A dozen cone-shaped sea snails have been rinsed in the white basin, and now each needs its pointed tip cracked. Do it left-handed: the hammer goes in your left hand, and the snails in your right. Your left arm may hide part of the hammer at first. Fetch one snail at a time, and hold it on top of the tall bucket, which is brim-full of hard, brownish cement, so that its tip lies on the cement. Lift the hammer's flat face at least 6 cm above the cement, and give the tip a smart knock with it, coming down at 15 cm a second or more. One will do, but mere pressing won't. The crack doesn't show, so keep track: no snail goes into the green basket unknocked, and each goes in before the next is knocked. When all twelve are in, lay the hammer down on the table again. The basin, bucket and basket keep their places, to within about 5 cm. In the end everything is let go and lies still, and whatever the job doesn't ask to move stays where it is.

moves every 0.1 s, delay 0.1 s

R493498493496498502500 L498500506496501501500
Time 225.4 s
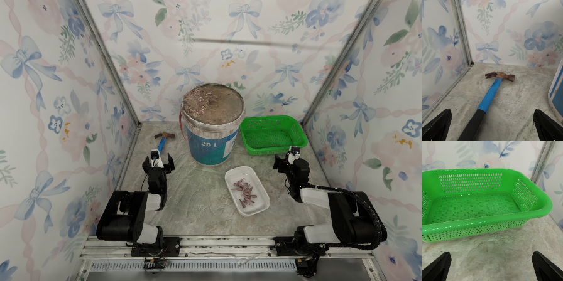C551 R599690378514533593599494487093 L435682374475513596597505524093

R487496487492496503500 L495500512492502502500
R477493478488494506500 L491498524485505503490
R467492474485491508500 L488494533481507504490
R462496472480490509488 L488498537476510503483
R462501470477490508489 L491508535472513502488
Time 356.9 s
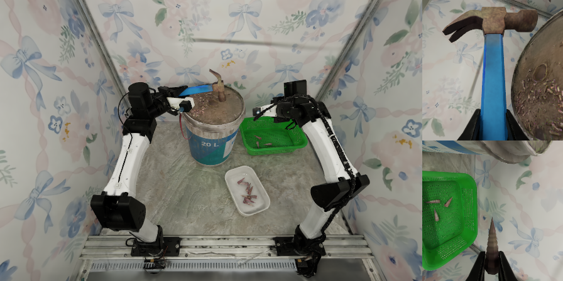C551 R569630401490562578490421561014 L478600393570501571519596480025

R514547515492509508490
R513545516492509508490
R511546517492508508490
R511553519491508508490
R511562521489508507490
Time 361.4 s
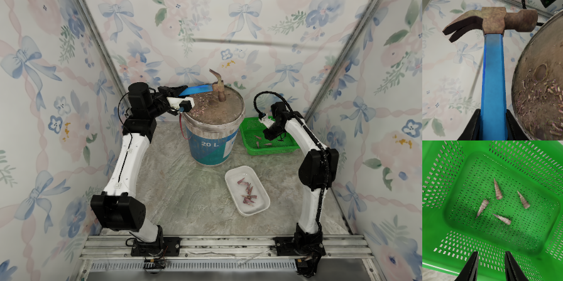C551 R580684407499592539584480550030 L478599393570501571519596480025

R481479452498514504500
R481480453499514503505
R481482454500513503505
R482485454500513503500
R483490455500513503500
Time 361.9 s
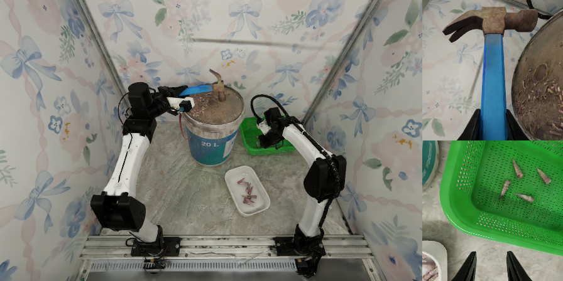C551 R571682389499594533592487538034 L478599393570501571519596480025

R485492456501513503500
R485494458502512503500
R485496460503512503500
R485497462503511503500
R485499464504511503500
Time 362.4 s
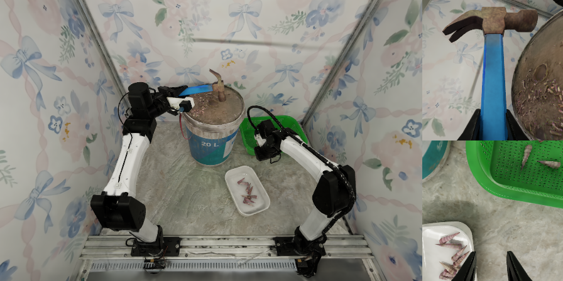C551 R562685369500596528597493525034 L478599393570501571519596480025

R486501465504511503500
R486503465504511503500
R487504466504510503500
R487506466504510502500
R488506468504509502500
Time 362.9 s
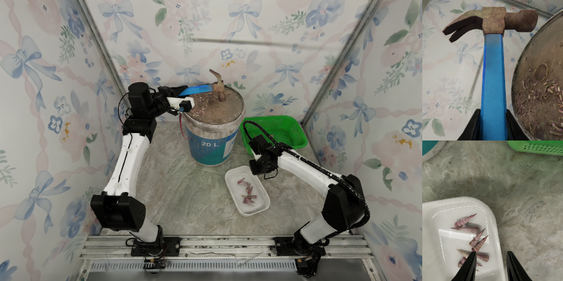C551 R556691355499597526599496517034 L478599393570501571519596480025

R490505473505508502500
R493501481505507502500
R496500486505507502500
R496499490505506501500
R498500490505505500500
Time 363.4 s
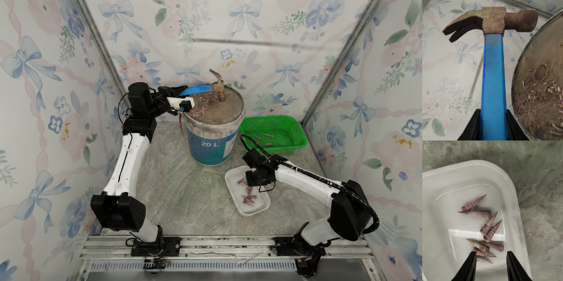C551 R551697343499597525600499509034 L478599393570501571519596480025

R498499492505504500500
R500497494505503500500
R500495496505502500500
R500495496505502500500
R500496495505501500500
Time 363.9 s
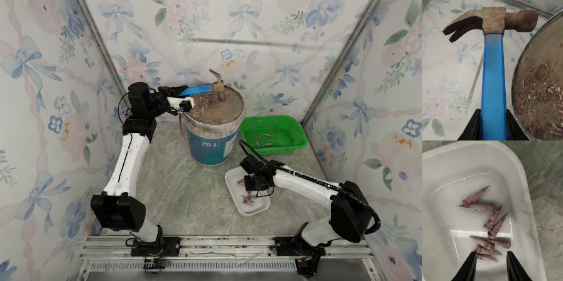C551 R550700340499597525600500506034 L478599393570501571519596480025

R501496495505501500500
R502494497505501499500
R502492500505501499500
R503491502505500499500
R503491502505500499500
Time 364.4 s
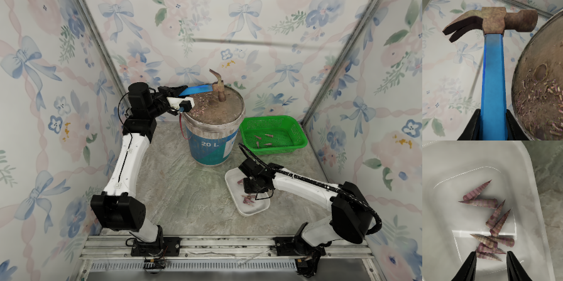C551 R549701338498597525600501504034 L478599393570501571519596480025

R504491501505500499500
R504491501504500498500
R503492501504500499500
R503496500
R502498500
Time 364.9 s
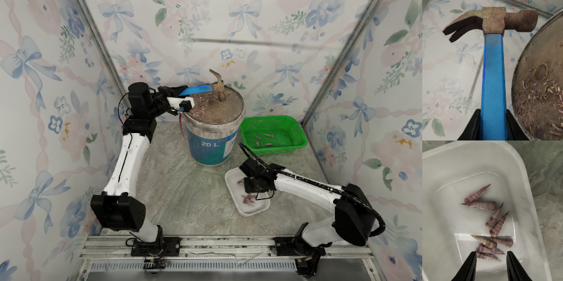C551 R549700339499596529600500504034 L478599393570501571519596480025

R502500499
R501501498
R501501498
R501501498
hold
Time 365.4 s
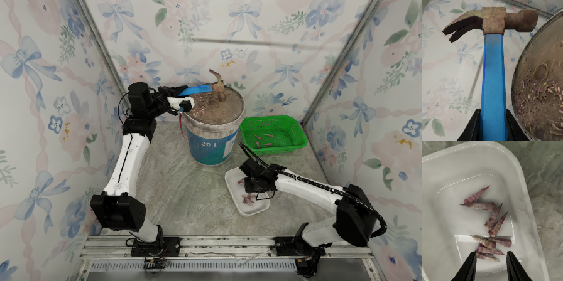C551 R550699339499595530600500504034 L478599393570501571519596480025

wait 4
R500505501
R500510502
R499523503
R497530505
R496529506501501501500
R495527508
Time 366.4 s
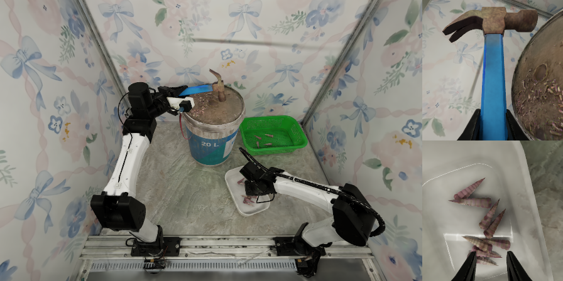C551 R552707337502596527600497504034 L478599393570501571519596480025

R493521510502501502500
R494520509502501502500
R495517508
R496515507
R496513507
